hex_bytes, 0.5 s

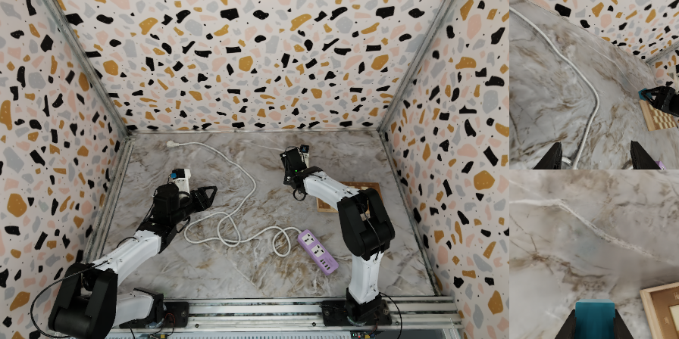R 165 890 583, 19 77 60, 97 -4 -25, 28. L -162 812 471, 52 41 75, 75 -64 -17, 59. Camera 964, -1 82 57, 100 1 0

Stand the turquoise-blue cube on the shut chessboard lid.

7ECACD7CC7997EB874C01800800800800800800653
